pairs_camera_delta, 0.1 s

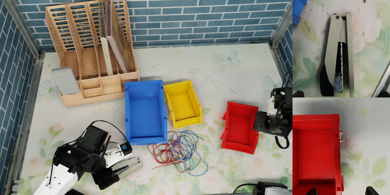R 415 95 925, 10 12 99, 97 19 -12, 51. L -119 240 891, 32 36 87, 45 75 -48, 82. Camera 979, -1 -52 -85

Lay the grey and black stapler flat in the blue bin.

R: position x=+0 y=+0 z=+0 rotation rx=-0.1 ry=+0.0 rz=+0.0 grip=-1 | L: position x=+12 y=+7 z=+36 rotation rx=+1.0 ry=+1.9 rz=+1.5 grip=-1
